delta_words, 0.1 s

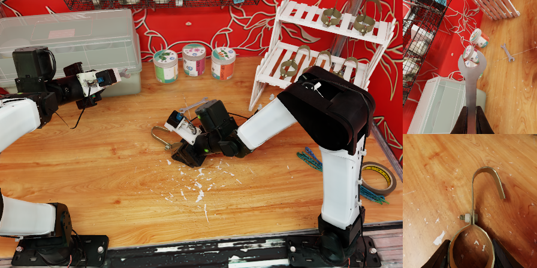R -55 691 537, -68 66 33, 44 0 90, 50. L -228 494 608, 59 32 74, 28 78 -56, 10. Camera 708, 1 76 65, 100 -1 0

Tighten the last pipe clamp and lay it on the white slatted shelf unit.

R up 8 close 43 L right 0 tipaway 0 close 10
